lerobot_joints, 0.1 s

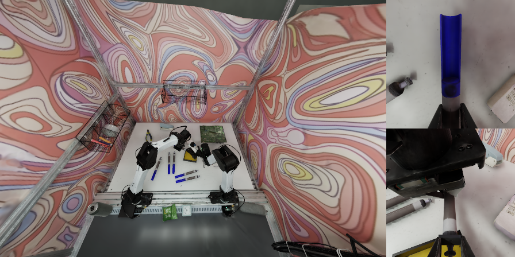R joints 24 111 35 52 -36 -13, 353 -45 68, 46 83 -32, 87 -49 -2, 24. L joints -40 128 103 -55 -18 -102, 394 39 59, 33 13 -94, 86 -45 24, 18. Camera -135 -55 921, 66 -3 -75, -2 -100 3
{"right_j1.pos": 23.7, "right_j2.pos": 110.8, "right_j3.pos": 35.3, "right_j4.pos": 52.3, "right_j5.pos": -35.6, "right_j6.pos": -13.0, "right_grip.pos": 26, "left_j1.pos": -39.8, "left_j2.pos": 127.6, "left_j3.pos": 103.2, "left_j4.pos": -55.1, "left_j5.pos": -18.3, "left_j6.pos": -102.3, "left_grip.pos": 20}

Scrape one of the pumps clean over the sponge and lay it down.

{"right_j1.pos": 23.1, "right_j2.pos": 110.3, "right_j3.pos": 34.4, "right_j4.pos": 52.4, "right_j5.pos": -36.0, "right_j6.pos": -13.2, "right_grip.pos": 0, "left_j1.pos": -39.5, "left_j2.pos": 127.7, "left_j3.pos": 103.5, "left_j4.pos": -55.4, "left_j5.pos": -18.2, "left_j6.pos": -102.0, "left_grip.pos": 0}
